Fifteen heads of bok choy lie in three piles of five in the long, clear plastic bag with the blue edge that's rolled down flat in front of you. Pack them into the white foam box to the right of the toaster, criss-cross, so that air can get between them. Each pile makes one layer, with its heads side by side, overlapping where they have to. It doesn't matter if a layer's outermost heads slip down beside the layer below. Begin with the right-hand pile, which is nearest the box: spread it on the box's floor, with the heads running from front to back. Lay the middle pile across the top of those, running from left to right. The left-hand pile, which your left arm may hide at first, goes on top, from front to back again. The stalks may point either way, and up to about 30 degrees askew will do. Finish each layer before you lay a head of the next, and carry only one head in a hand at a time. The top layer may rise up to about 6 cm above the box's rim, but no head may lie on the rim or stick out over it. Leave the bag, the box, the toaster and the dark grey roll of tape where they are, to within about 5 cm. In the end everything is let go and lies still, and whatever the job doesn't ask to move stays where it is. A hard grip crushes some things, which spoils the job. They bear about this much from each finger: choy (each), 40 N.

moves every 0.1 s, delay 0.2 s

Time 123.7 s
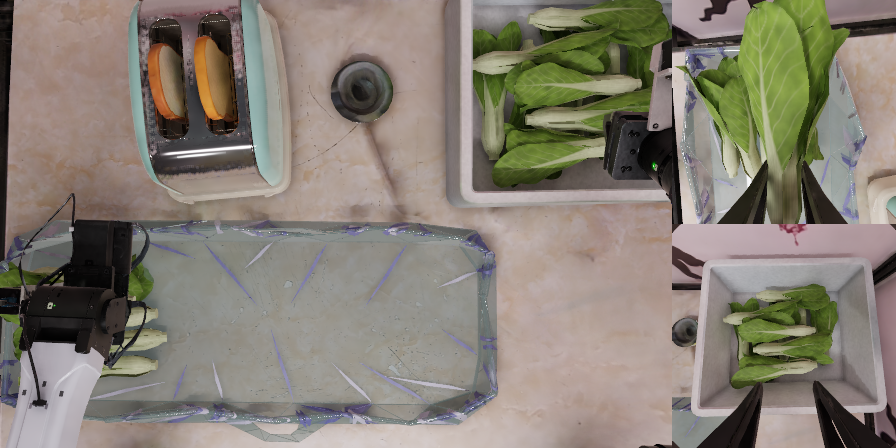C586 R584691287501585552600501496054 L410714235461592500502501600033

R500498500
R500498500
R500498500
hold
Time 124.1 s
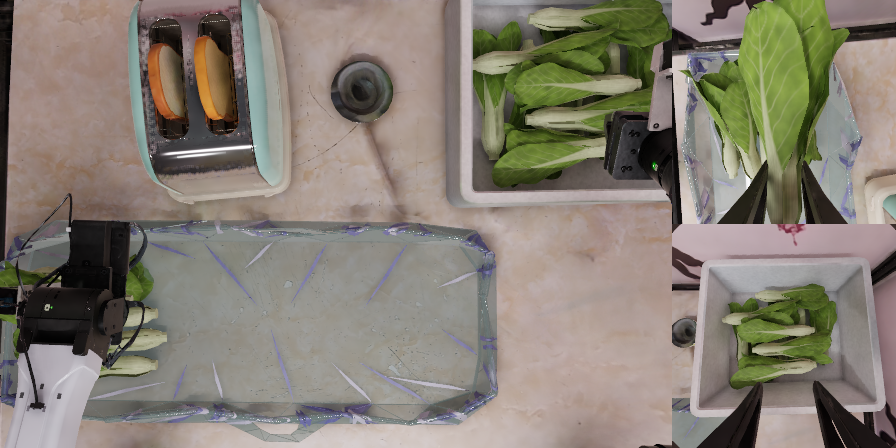C586 R584691287501585552600501496054 L410713235460592500502501600033

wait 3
L517499495500504500500
L533497490500508500500
L556495485500515500500
L570495479499519500500
L577500475498521500500
L579505474498521500500
L580510475498522500500
